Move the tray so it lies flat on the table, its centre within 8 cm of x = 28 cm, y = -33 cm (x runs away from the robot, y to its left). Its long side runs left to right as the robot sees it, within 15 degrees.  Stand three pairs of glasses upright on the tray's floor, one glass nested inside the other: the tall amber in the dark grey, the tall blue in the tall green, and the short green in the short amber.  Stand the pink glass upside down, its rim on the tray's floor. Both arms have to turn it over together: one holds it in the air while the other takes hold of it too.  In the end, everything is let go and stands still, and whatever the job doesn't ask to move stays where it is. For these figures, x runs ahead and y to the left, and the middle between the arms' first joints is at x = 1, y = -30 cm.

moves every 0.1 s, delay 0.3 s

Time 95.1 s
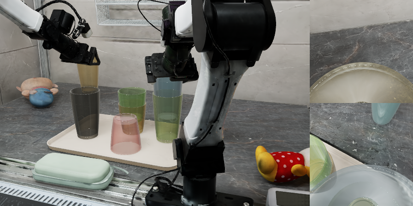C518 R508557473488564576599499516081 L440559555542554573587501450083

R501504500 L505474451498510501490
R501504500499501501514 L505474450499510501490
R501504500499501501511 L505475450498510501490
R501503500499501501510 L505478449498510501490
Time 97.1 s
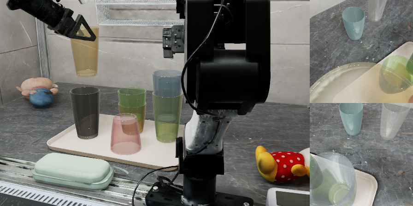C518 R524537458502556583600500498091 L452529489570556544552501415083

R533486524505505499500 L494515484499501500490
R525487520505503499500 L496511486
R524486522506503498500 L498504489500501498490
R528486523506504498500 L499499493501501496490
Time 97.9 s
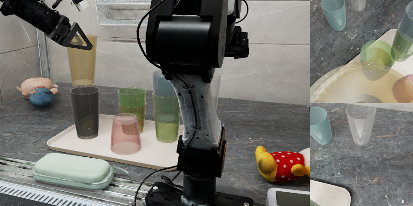C518 R542538468512556582599500485091 L452534479571559538546501411083

R536486526507507497500 L498496495501500496490
R530488521506506498500 L498496496501500497490
R526487518506505498500 L498495496501499497490
R525485515505505498500 L498494496501499497490
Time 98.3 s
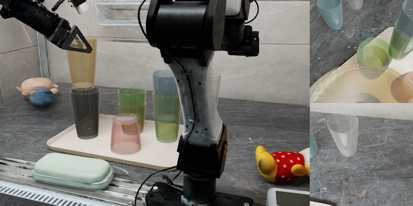C518 R551538475517553583598500479091 L453536478572559537545501411083

R525486514505505498500 L498494497501499497490
R522489513504505498500 L497494498501499497490
R519491510503504499500 L497494498501499497490
R517491508503504499500 L498495498
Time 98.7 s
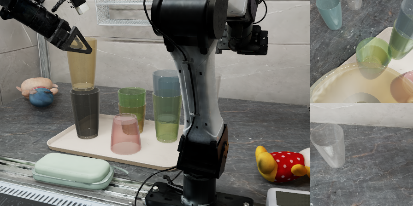C518 R559537480522550584597499475091 L453536477572559536544501410083

R517491507503504499500 L499497499
R515492507503504499500
R515492507502504500500
R516492507502504500500
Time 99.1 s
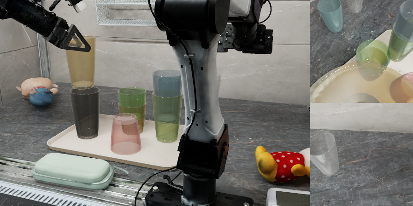C518 R563537483525548584596499472091 L452534477573557537545501411083

R514492505502504500500
R511493503501503500500
R508494502
R508494502
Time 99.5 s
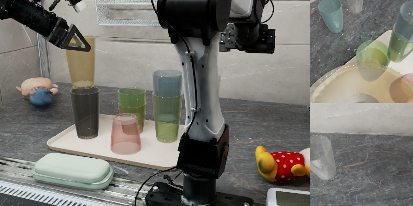C518 R565536484526547584596499471091 L452535477573557538545501411083

R508495501
R508496501
R506498500
R503500499
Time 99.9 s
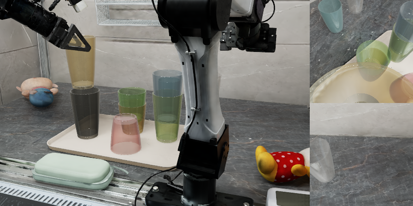C518 R566535485526546585596499471091 L452535477573557538545501411083

R501502499
R500502499
R500502499
R500502499
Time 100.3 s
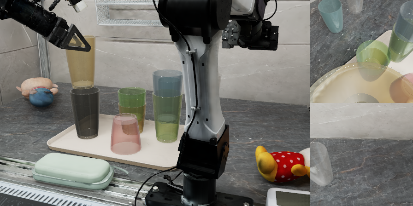C518 R567534485527546585595499469091 L452535477573557538545501411083

hold
hold
hold
hold
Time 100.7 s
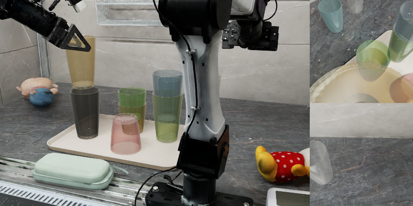C518 R567535485527547584595500469091 L452535477573557538545501411083

L501510500
L502520500
L502531500
L503533500
L503530501501500497490
L504527502502500496490
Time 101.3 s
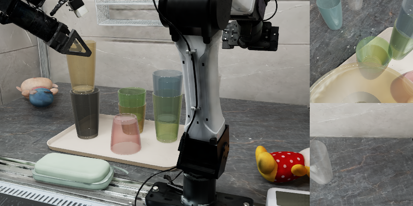C518 R567535485527547584595500469091 L452540477572558537545501411083

L504520502502500496490
L504514502502500496490
L504508503502500496490
L503509502501500497490
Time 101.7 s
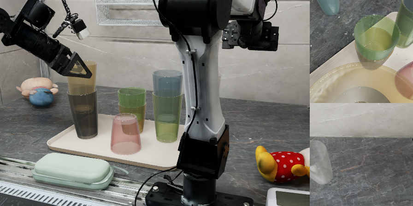C518 R567535485527547584595500469091 L452554476571560536545500411083

L502506502
L501505501
L500505500500500501514
L500505499499500501509
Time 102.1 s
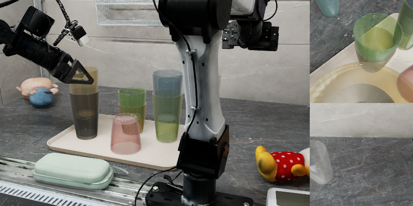C518 R567535485527547584595500469091 L453557477574556538545500411083

L500505500499500502509
L498506500
L498507500
L498505499
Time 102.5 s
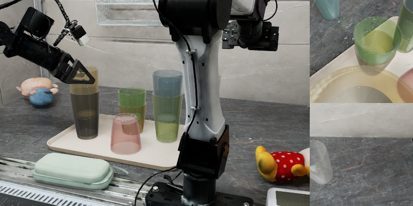C518 R567535485527547584595500469091 L453556477574555538545500411091

L490498495
L482492491
L469479484
L460469479
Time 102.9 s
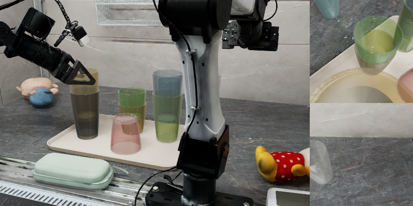C518 R567535485527547584595500469091 L453557477574556538545500411091

L463459481
L470452485499500503500
L481450491498500505500
L487452493497500506500
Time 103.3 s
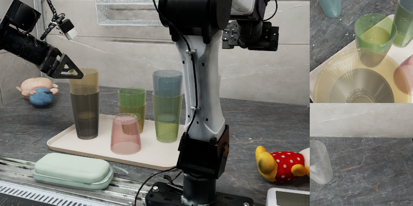C518 R567535485527547584595500469091 L445550473575554538545500411091

L491473495497500506500
L492493495497500506500
L492509495497500506500
L494507496498500504500
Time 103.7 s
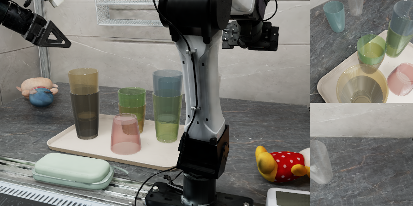C518 R567535485527547584595500469091 L441529471576551539545501411091

L496503497
L497501498
L498500499
L498498500
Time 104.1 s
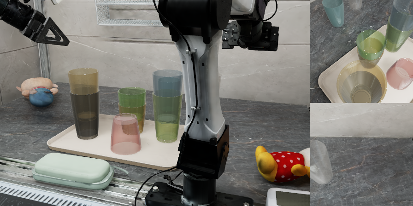C518 R567535485527547584595500469091 L440530470574556538545501411091

L499497500
L499497500
L500497500
L500497500
